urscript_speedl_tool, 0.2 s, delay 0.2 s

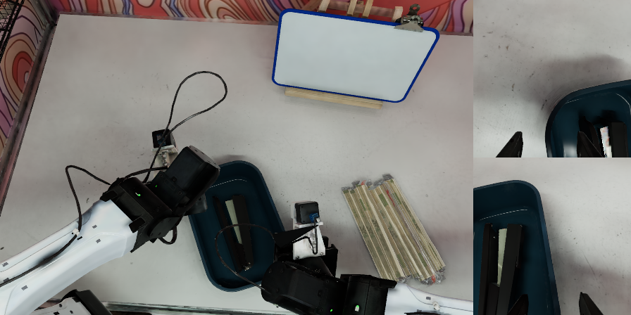R 106 739 181, -19 66 73, 98 11 16, 45. L -94 737 273, 2 86 50, 98 -12 16, 46. Camera 838, 1 91 42, 100 -1 0

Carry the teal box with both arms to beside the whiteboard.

speedl(in_tool([0.000, 0.000, 0.000, 0.00, 0.00, 0.00]), a=5) # right
rq_move(130) # right
speedl(in_tool([0.000, 0.000, 0.000, 0.00, 0.00, 0.00]), a=5) # left
rq_move(130) # left
